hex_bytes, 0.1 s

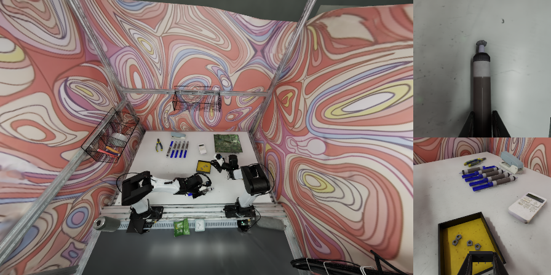R 67 831 459, -84 32 44, 47 3 88, 24. L -6 902 265, 54 83 13, 24 0 -97, 18. Camera 921, 2 75 66, 100 -3 0

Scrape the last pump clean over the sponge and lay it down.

800800800800800800FFF85380178C80080A802FFF
